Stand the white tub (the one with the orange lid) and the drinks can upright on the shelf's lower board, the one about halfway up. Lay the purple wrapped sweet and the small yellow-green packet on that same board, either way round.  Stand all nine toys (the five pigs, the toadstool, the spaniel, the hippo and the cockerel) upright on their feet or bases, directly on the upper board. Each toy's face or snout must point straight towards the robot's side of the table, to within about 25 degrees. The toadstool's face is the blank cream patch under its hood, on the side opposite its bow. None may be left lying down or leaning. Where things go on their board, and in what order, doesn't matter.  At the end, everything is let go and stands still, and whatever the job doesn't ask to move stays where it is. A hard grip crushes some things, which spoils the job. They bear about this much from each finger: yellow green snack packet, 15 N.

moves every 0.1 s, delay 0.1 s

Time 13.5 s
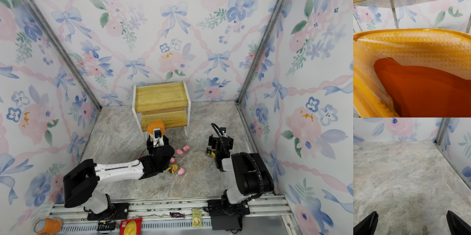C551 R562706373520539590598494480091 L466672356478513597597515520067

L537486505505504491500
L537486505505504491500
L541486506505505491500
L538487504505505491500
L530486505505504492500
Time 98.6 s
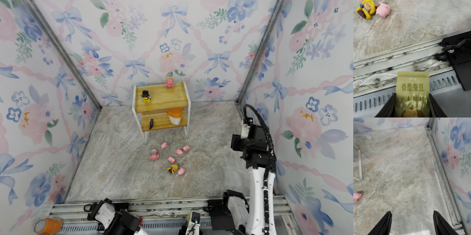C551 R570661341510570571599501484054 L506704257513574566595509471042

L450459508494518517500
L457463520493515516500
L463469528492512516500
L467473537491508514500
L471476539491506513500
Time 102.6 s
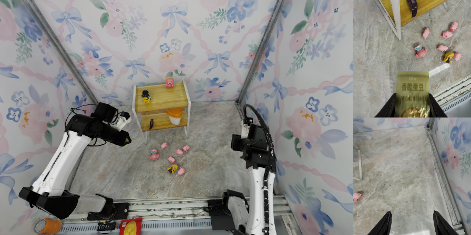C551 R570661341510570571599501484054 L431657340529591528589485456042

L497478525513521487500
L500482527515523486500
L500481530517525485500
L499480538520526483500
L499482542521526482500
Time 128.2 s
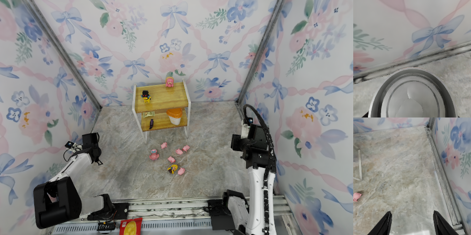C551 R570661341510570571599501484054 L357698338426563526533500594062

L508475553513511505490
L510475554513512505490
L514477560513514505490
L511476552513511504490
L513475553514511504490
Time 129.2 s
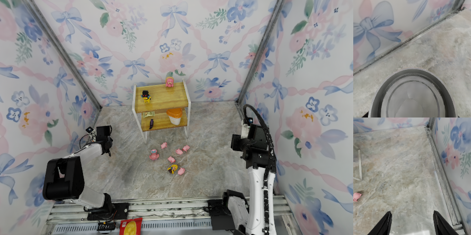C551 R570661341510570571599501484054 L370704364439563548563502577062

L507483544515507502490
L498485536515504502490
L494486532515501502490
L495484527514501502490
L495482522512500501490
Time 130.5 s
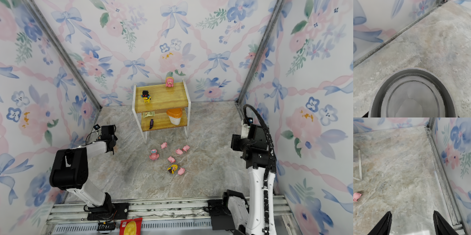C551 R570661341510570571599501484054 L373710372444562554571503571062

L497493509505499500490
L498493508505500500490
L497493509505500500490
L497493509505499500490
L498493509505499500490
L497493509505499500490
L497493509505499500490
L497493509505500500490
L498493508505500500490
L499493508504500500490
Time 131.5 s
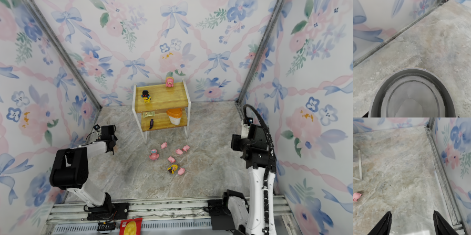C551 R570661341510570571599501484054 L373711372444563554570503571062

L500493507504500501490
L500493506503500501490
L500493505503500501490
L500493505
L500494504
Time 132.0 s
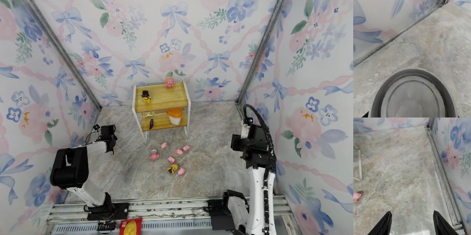C551 R570661341510570571599501484054 L372711373443562555570502571062

L500494504
L500495503
L500496501
L499498500
hold
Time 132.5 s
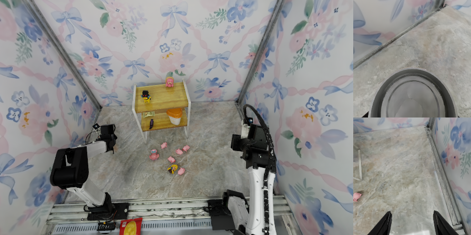C551 R570661341510570571599501484054 L372709374443561556570500571062

hold
L500501499
L500504499
L499504499
L499504499
L499505497
L500506497
L500506497
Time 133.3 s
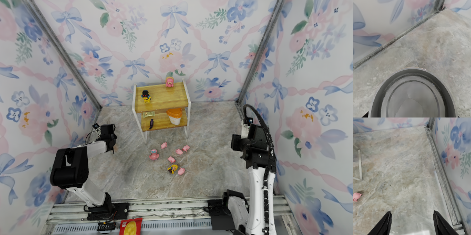C551 R570661341510570571599501484054 L372709374443560557570500571062

L500506497
L500506497
L500505497
L500504497
L500503498
L500503497
L500503497
L500503497
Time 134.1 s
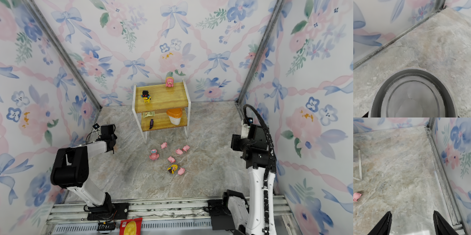C551 R570661341510570571599501484054 L372710374443560556570500571062

L500501499
hold
hold
L500500500500500500520
L500500500500500500520
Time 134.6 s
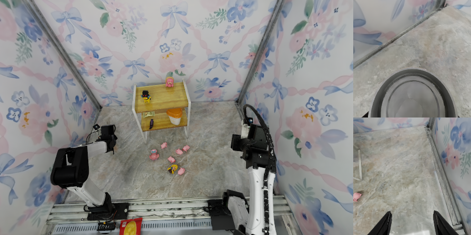C551 R570661341510570571599501484054 L372710374442560556570501571064

L501501500499500499514
L502505497497501498500
L503506496496502498500
L503506496496502498500
L503506497497502498500
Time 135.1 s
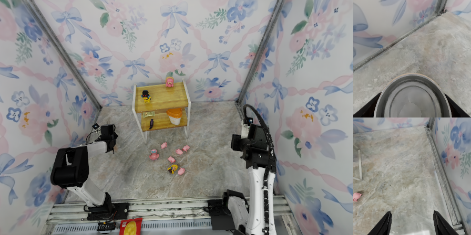C551 R570661341510570571599501484054 L371709374441558557569500572080

L503504498498501498500
L502503499
L502501500
hold
hold
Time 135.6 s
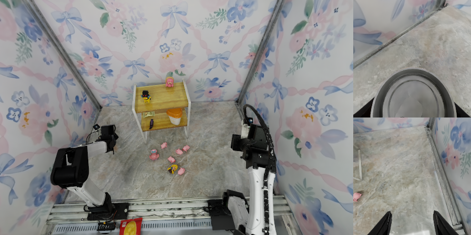C551 R570661341510570571599501484054 L372710374443560555570501571080

hold
hold
L505491496
L511483492500500500500
L516475487
L517470483
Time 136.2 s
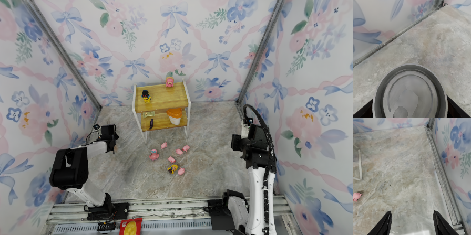C551 R570661341510570571599501484054 L374708373444561556571500570080

L518469476500498503500
L519469469500497504500
L513488474503494509500
L503508479506490514500
L493530482507487517500
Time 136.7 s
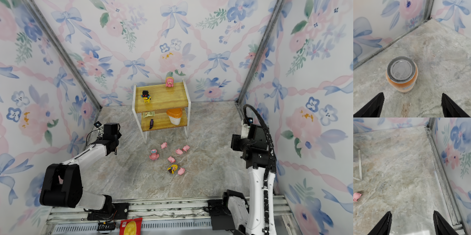C551 R570661341510570571599501484054 L384695368444555562572497569080

L490534487509486519500
L490524492513487520500
L493514496517487520500
L494507500518487518500
L495502503517487516500
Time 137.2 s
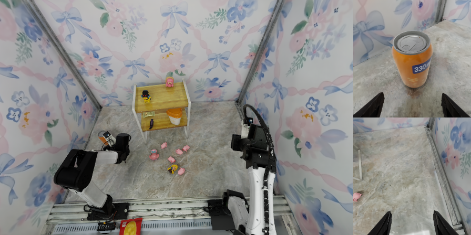C551 R570661341510570571599501484054 L384709364427538557564507577080

L495498503515488513500
L496496502513489510500
L497496502511491508500
L498498502509492507500
L499502500506493506500
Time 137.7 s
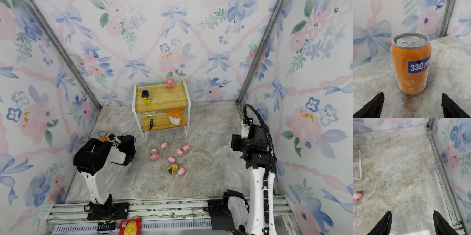C551 R570661341510570571599501484054 L384712367418520554555503583080

L499505499505493506500
L499504498504494505500
L498504496502495504500
L498502494500496503500
L498502494499497503500
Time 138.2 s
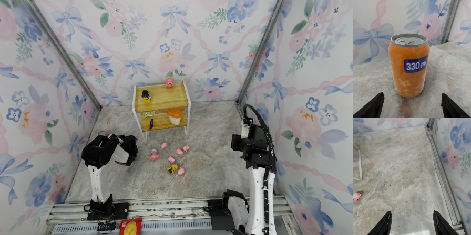C551 R570661341510570571599501484054 L384713368415513550551499586080

L499503494498498502500
L499504494498498502500
L499505494497498502500
L499505495497499502500
L499504496
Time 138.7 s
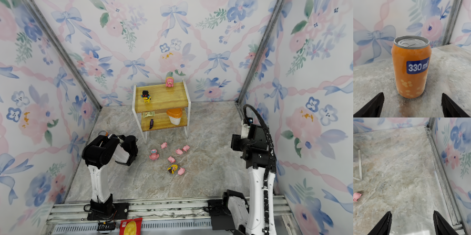C551 R570661341510570571599501484054 L384712368413511549549500587080

L499503498
L499502498
hold
hold
hold
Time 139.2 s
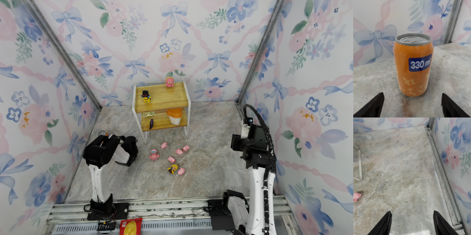C551 R570661341510570571599501484054 L384713367413511548549502587080

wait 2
L490501506
L481502510
L482502511
L483500514
L488497517503502499500
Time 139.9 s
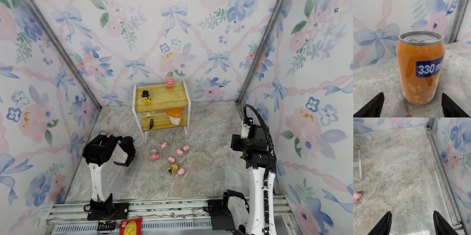C551 R570661341510570571599501484054 L379715367412512546547504588080

L489497519503503499500
L488498517503502499500
L493497513502502499500
L495497512502503499500
L496497512502503499500
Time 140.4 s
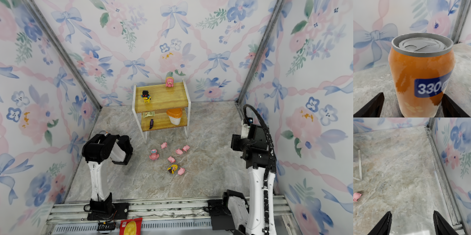C551 R570661341510570571599501484054 L374715370412512546547504588080

L493497512503502499500
L492498512503502499500
L492498512502502499500
L495497511502502499500
L498496510502502499500
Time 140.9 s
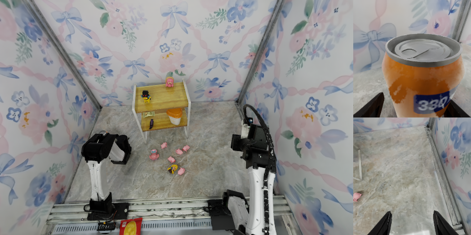C551 R570661341510570571599501484054 L371716372412512547547504588080

L500497509502502499500
L500497507502502499500
L500497507
L500497507
L500497506
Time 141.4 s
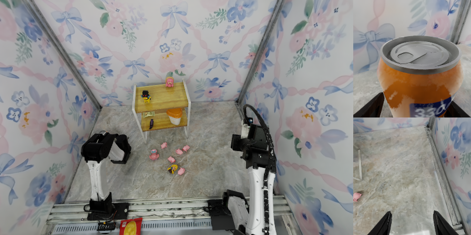C551 R570661341510570571599501484054 L371715373413512547548503588080

L500498504
hold
hold
hold
L499500500500500500492
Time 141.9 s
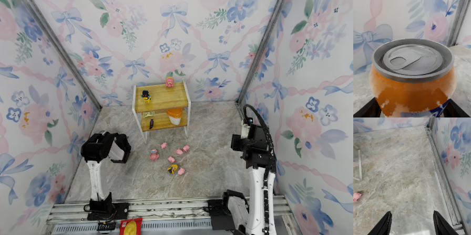C551 R570661341510570571599501484054 L371715374413512549549502587080

L500500500500500500492
L500500500500500500484
L500500500500500500484
L500499500500500500484
L500500500500500500484
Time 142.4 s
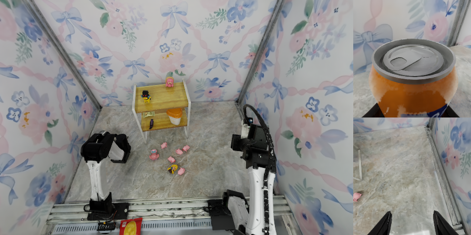C551 R570661341510570571599501484054 L371715374413512549549502587062

L500500500500500500492
L500500500500500500492
L500500500500500500492
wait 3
L500491501502499500490
L500481502505499500490
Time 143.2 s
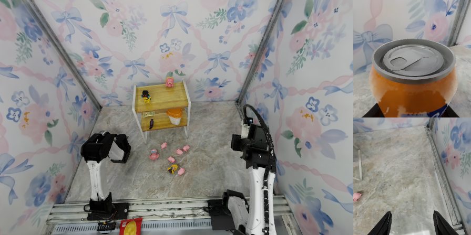C551 R570661341510570571599501484054 L371715374413512549549502587062

L500464503507498500490
L500447504509498499490
L511430503511502498490
L522421500512505498490
L533438494510509497490
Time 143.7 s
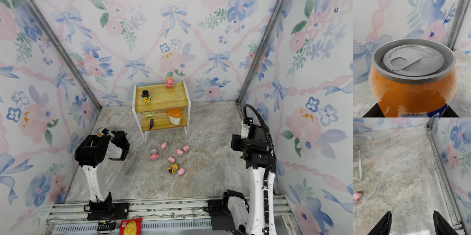C551 R570661341510570571599501484054 L372704375414511549550500587062

L542461489507513497490
L544479486504514496490
L528487489503509497490
L528482489506509496490
L531478487508511495490
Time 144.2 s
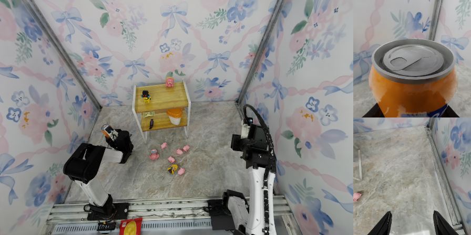C551 R570661341510570571599501484054 L387694373424512563564498577062

L537477482509513494490
L543475481509515493490
L542475481509515493490
L539477479508514494490
L525481485508509495490
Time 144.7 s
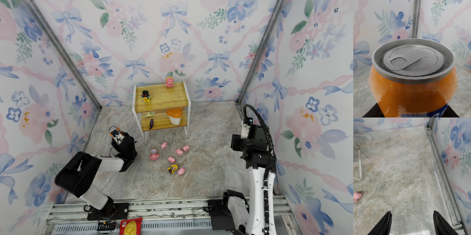C551 R570661341510570571599501484054 L403691366439514578578495563062

L524480484507508495490
L527478482507509495490
L533474477508511495490
L525475483508508495490
L523476485507507496490
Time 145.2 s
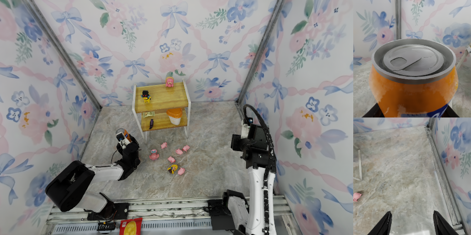C551 R570661341510570571599501484054 L416688360454514588588492547062

L524476485506507498490
L531473482507509498490
L523475486506506498490
L522475491505505498490
L525474495504505499490
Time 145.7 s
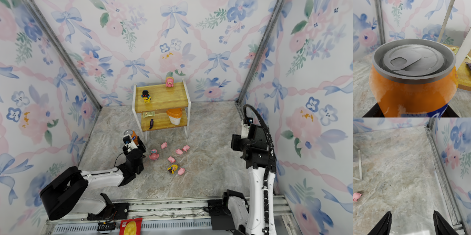C551 R570661341510570571599501484054 L429684356468513594594492533062

L535470497505508499490
L529468499506506497490
L530470502506506497490
L533474504504507499490
L542474505503509500490
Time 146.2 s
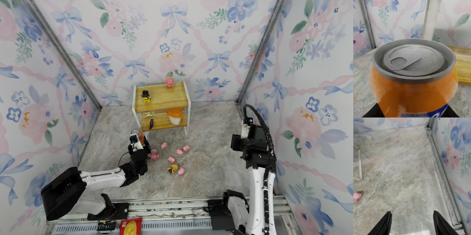C551 R570661341510570571599501484054 L440680355477512597597496523062

L535476504503508499490
L535477504503508498490
L534478505503507499490
L537478505503508499490
L536477504503508498490
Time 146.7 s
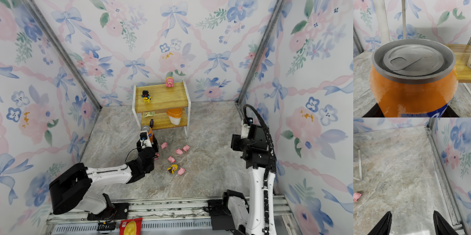C551 R570661341510570571599501484054 L453678358488514598599502512062

L523478502504505496490
L518478505504503496490
L516479507504503496490
L517478508504503495490
L516477508504503495490
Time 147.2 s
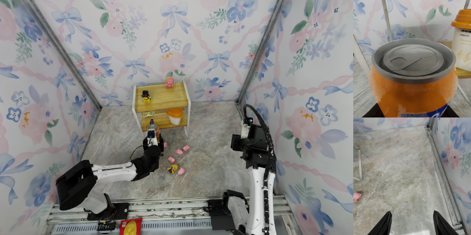C551 R570661341510570571599501484054 L461678359494515599600506505062

L514476507505502494490
L513476507505502494490
L512476506505501494490
L512476506505501494490
L510475506505501494490
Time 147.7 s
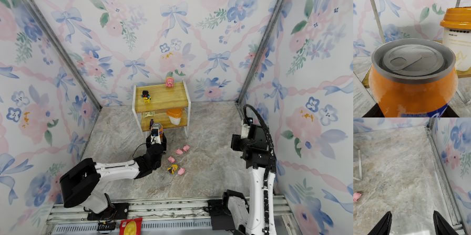C551 R570661341510570571599501484054 L465678361498517599600508501062

L508476504505500493490
L505476503505500493490
L504477503506499493490
L504476503506499492490
L504476503506499492490
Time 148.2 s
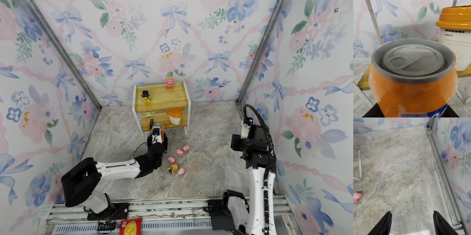C551 R570661341510570571599501484054 L467678362499517598600509499062

L503476503506499492490
L502480502505499493490
L500487500504499495490
L498492499502499497490
L497495499
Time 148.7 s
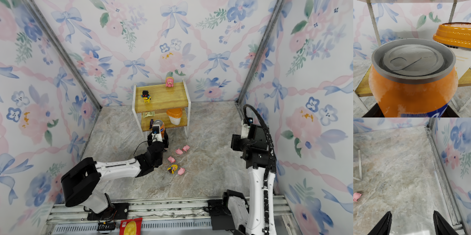C551 R570661341510570571599501484054 L468673363500513599600503500062

L497497499
L498497499
L498497499
L499498499
hold
